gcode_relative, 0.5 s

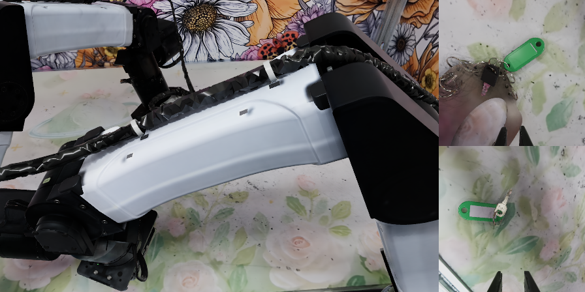R 102 86 67, 38 3 -93, 85 -40 34, 20. L 359 41 57, -12 -22 -97, -91 42 2, 12. Camera -137 -39 512, 71 -3 -71, -6 -100 -2

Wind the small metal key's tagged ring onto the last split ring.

T1 G91 G1 X-0.7 Y18.7 Z-11.1 A3.8 B-1.8 C-0.8 S21.0
T2 G91 G1 X1.2 Y-0.6 Z-0.1 A-0.2 B-0.2 C0.2 S10.8
